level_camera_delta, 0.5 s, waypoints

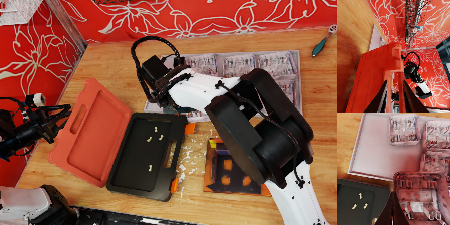R -108 614 481, 2 85 52, 100 2 -8, 2. L -423 510 434, 83 13 54, 19 -98 -5, 32. Camera 705, -21 79 58, 97 26 0

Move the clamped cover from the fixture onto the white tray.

R488517585504517496498 L500500500500500500501
